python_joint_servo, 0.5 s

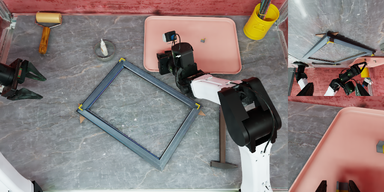R joints 23 129 75 22 -2 8, 534 -69 37, 77 36 -53, 36 -93 -10, 25. L joints 21 116 100 -91 38 -63, 340 321 151, -1 -66 -75, 100 0 -1, 54. Camera 15 13 836, 40 -1 -92, 0 -100 1
right.servo_j([0.405, 2.251, 1.313, 0.383, -0.033, 0.134])
right.gripper.move(0.025)
left.servo_j([0.368, 2.031, 1.749, -1.597, 0.664, -1.093])
left.gripper.move(0.054)

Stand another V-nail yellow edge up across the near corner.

right.servo_j([0.407, 2.284, 1.323, 0.375, -0.033, 0.138])
right.gripper.move(0.026)
